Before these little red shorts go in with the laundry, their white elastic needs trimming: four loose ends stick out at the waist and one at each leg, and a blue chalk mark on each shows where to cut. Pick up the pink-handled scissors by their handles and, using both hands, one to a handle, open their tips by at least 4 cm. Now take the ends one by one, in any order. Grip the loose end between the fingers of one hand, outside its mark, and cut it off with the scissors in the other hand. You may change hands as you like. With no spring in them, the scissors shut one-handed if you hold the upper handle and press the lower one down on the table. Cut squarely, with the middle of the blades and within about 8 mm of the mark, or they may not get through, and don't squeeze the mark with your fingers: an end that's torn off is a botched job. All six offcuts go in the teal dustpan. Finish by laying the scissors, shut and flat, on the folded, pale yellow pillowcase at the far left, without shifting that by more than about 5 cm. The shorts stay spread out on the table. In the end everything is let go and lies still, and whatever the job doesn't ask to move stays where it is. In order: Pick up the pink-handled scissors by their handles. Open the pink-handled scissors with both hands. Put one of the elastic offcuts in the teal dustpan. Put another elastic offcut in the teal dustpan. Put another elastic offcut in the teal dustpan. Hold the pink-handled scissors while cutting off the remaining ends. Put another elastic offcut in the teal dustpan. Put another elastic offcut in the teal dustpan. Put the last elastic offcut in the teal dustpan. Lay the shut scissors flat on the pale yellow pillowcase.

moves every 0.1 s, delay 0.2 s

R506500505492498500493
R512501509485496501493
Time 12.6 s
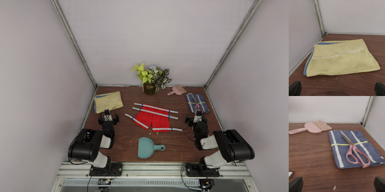C550 R600698368520523595598491482094 L431694367469516594595511530095

R517499514479495501488
R515506514473493501491
R512521509466490501487
R510528504463489501491
R510526501464489502488
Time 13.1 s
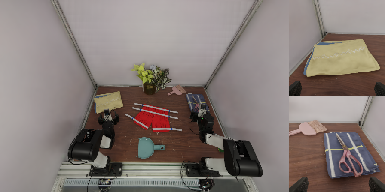C550 R608693375518538591598490485076 L431694367469516594595511530095

R509523501465489502491
R510523501465490503487
R511521499466490503491
R511519498466490503488
R511517497467490503492
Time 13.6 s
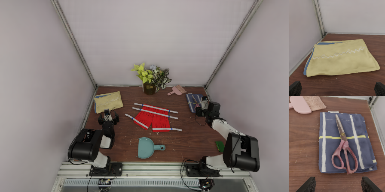C550 R615695382510568573599488497056 L431694367469516594595511530095

R511515496467490503487
R511514494467490503491
R512513492467491503487
R511512491466491504491
R512511489466492504487
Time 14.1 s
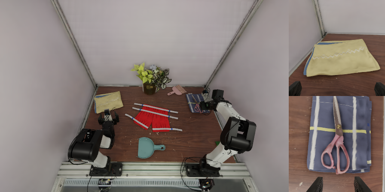C550 R622697389505588548599490509037 L431694367469516594595511530095

R512511487466492504492
R507511480472494503500
R502515475477495503500
R498517473482496503500
R499516480486497502500
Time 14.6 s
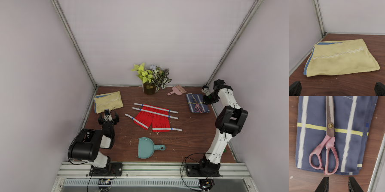C550 R628698393500597523598495518025 L431694367469516594595511530095

R501515487489498501500
R502514490491498501500
R502512492492498501500
R502512493492498501500
R502510493493498501500
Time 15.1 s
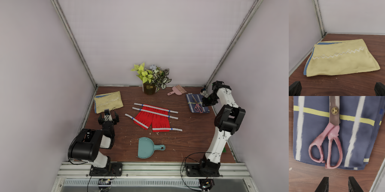C550 R628703391499599514598498520025 L431694367469516594595511530095

R501508492493499501500
R500506490494499501500
R500504491494499501500
R500504491495499501500
R500504491495499501500
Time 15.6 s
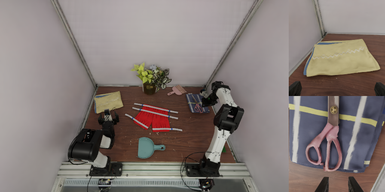C550 R628705391499599512598498521025 L431694367469516594595511530095

R500504492495499501500
R501503494496499501500
R501502496
R500500498
hold
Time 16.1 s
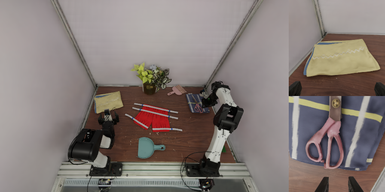C550 R628706389498600507598500522025 L431694367469516594595511530095

hold
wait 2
R501506503500500498500
R502514505499500496500
R503519507498500495500
R504522507497501495500
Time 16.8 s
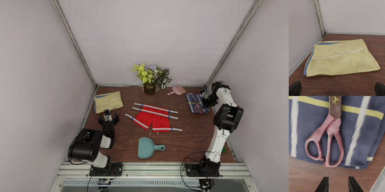C550 R629706389499600506598499522025 L431694367469516594595511530095

R503519507498501495500
R501510507500501496500
R500505508501501496500
R500506508501501496500
R501508508501501496500
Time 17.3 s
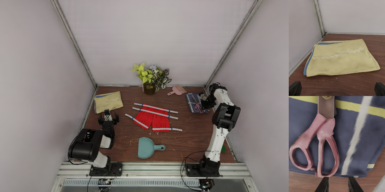C550 R631712389504600502597496523025 L431694367469516594595511530095

R500511507500501496500
R501511507500501497500
R500508506
R499505506
R499501506
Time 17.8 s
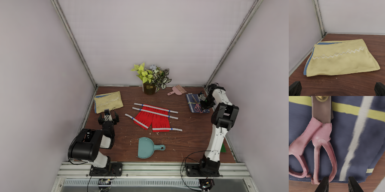C550 R631716390507600500597494523025 L431694367469516594595511530095

R499501506
R498501505
R498502504
R498502503
R498502502
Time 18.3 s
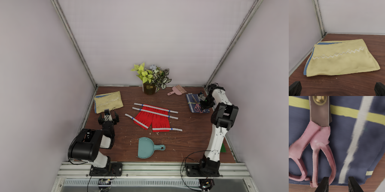C550 R631715391507600501597493523025 L431694367469516594595511530095

R499502500
hold
hold
hold
R500501498
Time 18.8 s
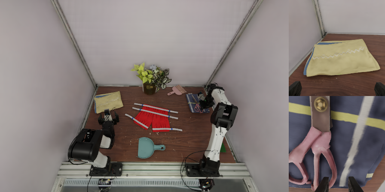C550 R631716392508600502597492522025 L431694367469516594595511530095

R500501498
hold
R500501498
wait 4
R500503500501500502500
R500506499502500503500
R500505500502500503500
R499503503504499504500
R501500506506499505500
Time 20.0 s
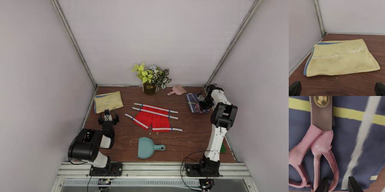C550 R630719390507600500597494522025 L431694367469516594595511530095

R501499505506499505500
R501499504506499506500
R501501504507499506500
R500500504506499505500
R500500504505499504500
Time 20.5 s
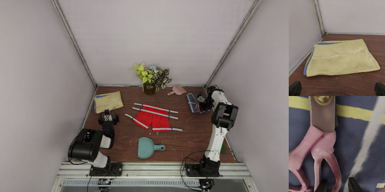C550 R630721391501600503598498522025 L431694367469516594595511530095

R500500504503499502500
R500499503503499502500
R500499502502499502500
R500500502502499502500
R500499502502499502500
R500499503503499502500
R500499503503499501500
R500500503502499501476
R500500502502499501476
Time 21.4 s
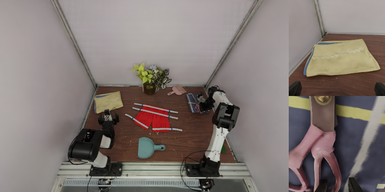C550 R630721391499600505598500522025 L431694367469516594595511530095

R500500502502499501491
R499500501501499502494
R499500500501499502494
R499500501501499502494
R499485500
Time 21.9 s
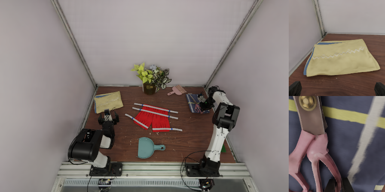C550 R630721391499600507597499522007 L431694367469516594595511530095

R499470500
R494463496501500502494 L513497493498502496494
R490459493502501502494 L526493486495504492494
R487459490503501503494 L534490481494505489500
R479458483505502504494 L533497477490504487493
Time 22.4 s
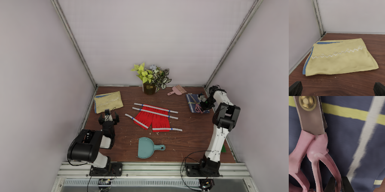C550 R630718390497600504597502523007 L436692366473517595596508526090

R471460478507504506494 L530510476484503488493
R466465475508505507494 L530514477482503488500
R475470490509504505494 L517511485486500492500
R474473494510504505494 L516509485487499493494
R472476493510504506494 L518506483488499492494
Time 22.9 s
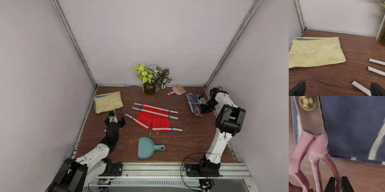C550 R621711377490599503598509520007 L452686358489526596599493514083

R466476482509505508494 L527497481490501490500
R473474490510504506494 L520493486493500491500
R473473492511504506494 L517494485492499491493
R471475492511505507494 L519496483491499491493
R466477484510505508494 L526492481491501489500
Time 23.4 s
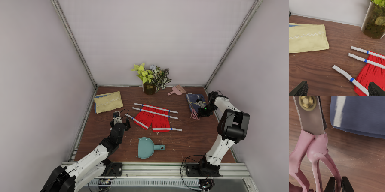C550 R611709369483598508597516517007 L462686352497538593598484510075

R471477490509504507494 L520491486494500491500
R471476492509504507494 L517492486493499491493
R469477491509505508494 L520491484493499491493
R464478484508505509494 L526487482493500489500
R470479489507504508494 L520488487495499491500
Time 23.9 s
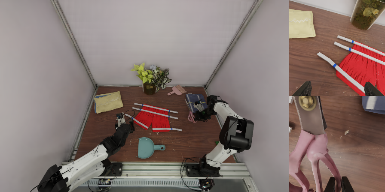C550 R601707360476596512596523514007 L474684345508546588596473505065

R470478492507504509494 L517491487494499492494
R467479491506505510494 L520491485493499491494
R460480484505505511494 L527487483493501489500
R468479490505504509494 L521488487495500491500
R467478493505504510494 L519489488494499491493
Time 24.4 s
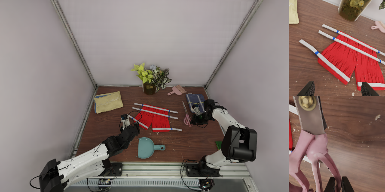C550 R588704350467593514594531511007 L486681338521551583592461501059

R465479493504504511494 L522490486493500491493
R459480487502504513494 L530486483493502489500
R466480492503503511494 L523488487495501491500
R465479495502503512494 L523489487494501490494
R462479495501503513494 L526489485493502490494
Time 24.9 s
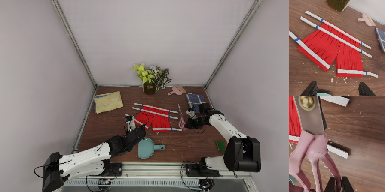C550 R576702342458590513591541509007 L497677332531554578587451499053

R455479491500503514494 L533486482492504488500
R463479494501503513494 L527488486494503490500
R464478495501503513494 L526488486494503490493
R461477496501504514494 L528488485493503489493
R457477494500503515494 L534485482493505488500
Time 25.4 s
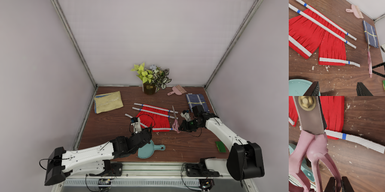C550 R563699337448585510586551505007 L507675327541555573581441500044

R462477496501502514494 L529485486494504489500
R467477499501503513494 L524491495495502491500
R470478501502503512494 L520495502497500493500
R471479500502502511494 L518497505498500495500
R474479501503502511494 L517495505499501495500
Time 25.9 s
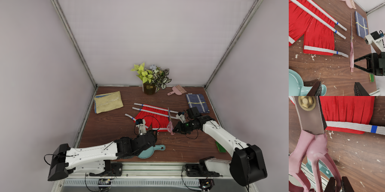C550 R551697332440580506580560501007 L517674322549556566575434500041

R478479503504502510494 L515492506499501494500
R481479504504502509494 L513490507500500494500
R482479505505501508494 L511491507500500495500
R483480505505501508494 L511491506500500496500
R483480504505500508494 L510491507500500496500
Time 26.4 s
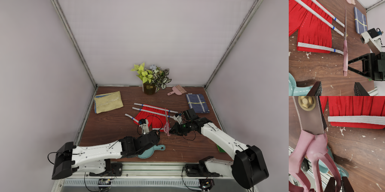C550 R545696330435576505576565497007 L521676323552557564574432500041

R483480503505500508494 L510492507500500496500
R485480505505500507494 L508492506501499497500
R488481506506500506494 L507491505501499497500
R491481507506500506494 L506490505
R492482507506500506494 L505489504501499497500
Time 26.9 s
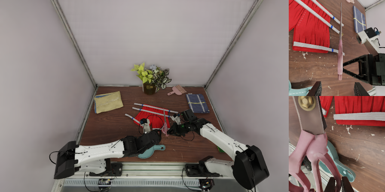C550 R542696329433574504574567496007 L523676323552557564573432501041

R492482506506500505494 L504490504
R493482506506499505494 L504491504
R493484505506499505494 L503492504
R495488505504499503494 L501496503
R496491505503500502494 L500498502
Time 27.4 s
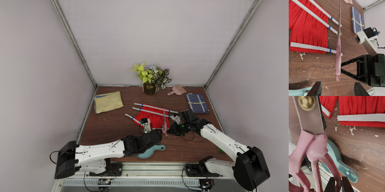C550 R541693329431572506572569498007 L524674324554555564571430500041

R498494504
R498495503
R499497502
hold
hold
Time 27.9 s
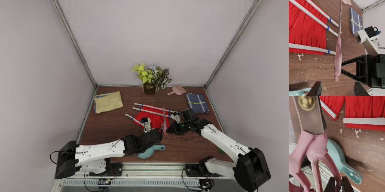C550 R540692330430571508571570499007 L524674324554555564571430501041

hold
L506506502505498503500
L512512503510495507500
L516516506513494508494
L517513508514495507494
L512505515511496503493
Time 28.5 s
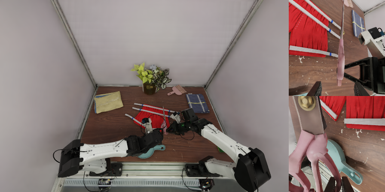C550 R540691331430571508571570500007 L527679325548555568575434500038

L510500516509497500500
L508498515506498499500
L505497512505499500500
L504498509504500500500
L504500508503500501500
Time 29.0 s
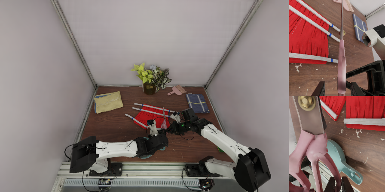C550 R540691331430571508571570500007 L532682330545550574577436498032

L504502508
L504504508
L504504507
L504503506
L504502503
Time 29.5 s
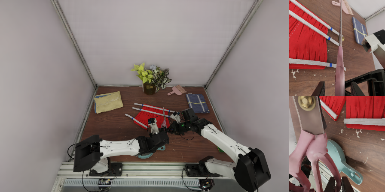C550 R540691331430571508571570500007 L533683333544549575577436498032

L504501500
L503501499
L503501499
L502502498
L502502498
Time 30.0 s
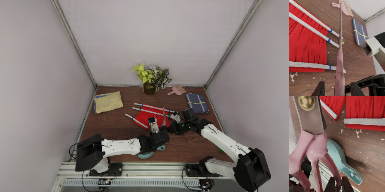C550 R540691331430571508571570500007 L533683334543548576576436498032

L502502498
L501502499
L501501499
hold
hold
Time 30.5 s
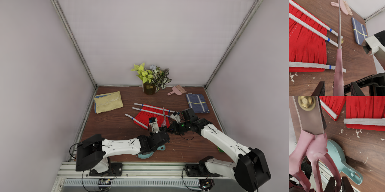C550 R540691331430571508571570500007 L534683334544549575577436496032

L500501499500500500469
L500501499500500500469
L500501500500500500488
L499501500500500500492
L500501500500500500492
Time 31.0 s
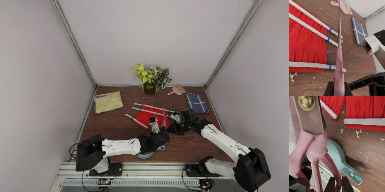C550 R540691331430571508571570500007 L534683334544549575577437496009

L500501499500500500492
R502502501503497500494 L498499500497502500492
R504505502506495500494 L497497501494505500492
R506508503510491499494 L494494502490508500492
R506510502513488499494 L492493502488510501492
R504509500511489500494 L493495499489508501492
R504511500510489500494 L493498498489508502492
R503511500510488501494 L493497499489507502492
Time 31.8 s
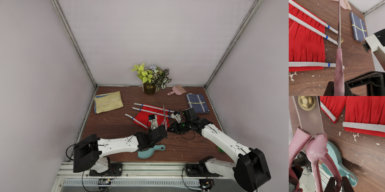C550 R542692332431571510572569509007 L533681335550554568576436494009

R503511501511488501494 L492496500488508502492
R502511501511487501494 L491497499488508502492
R502511501511487501494 L491497499488508502492
R500510499509489501494 L492499498490505502492
R498508498506491502494 L493500496493503502492
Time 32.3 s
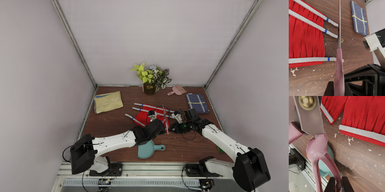C550 R545694334431571512572566522007 L532679337556561556576436494009

R497507497504493502494 L494502495495501501492
R497505497503494502494 L494502496496500501492
R497505497502495502494 L494502496496500501492
R497505497502495502494 L494502497496500501492
R497504497501496502494 L495502497497499501492
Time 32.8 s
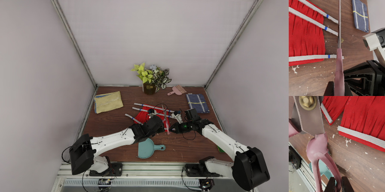C550 R545695334431571512571565528007 L531679337557563553577436494009

R497502498500497502494 L496501498
R498500498 L498500499
R498499499
R499498499
hold
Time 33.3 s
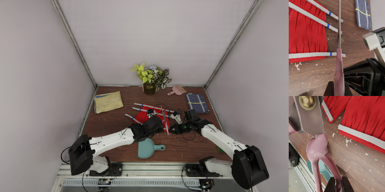C550 R545697334430570511569565532007 L530679336556565551577437496009

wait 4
R499499499499500501514
R499499499499500501513
R500500500499501501510
R504504500499502497500 L503496502
R505506500499502496500 L504495503502501498492
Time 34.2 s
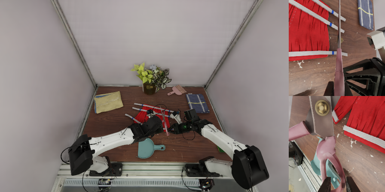C550 R543695333426567509566568533019 L529680335555567550578438498009

R505506499498502496500 L504495503502501498492
R514498498499503496500 L504495502502501498492
R522490497499502496500 L504495502502501498492
R526484497501500497500 L504496502
R526482497503497498500 L503497501
R522491495506492498500 L502498501
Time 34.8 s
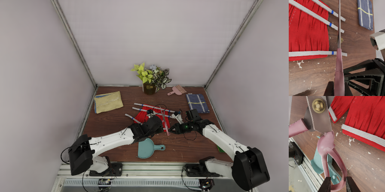C550 R548693334428568512568566531019 L530679336556566550577437497009

R519500494509488498500 L501499500
R515507497513484498506
R513510500516482499506
R512514502518480499507
R512516502518480499500
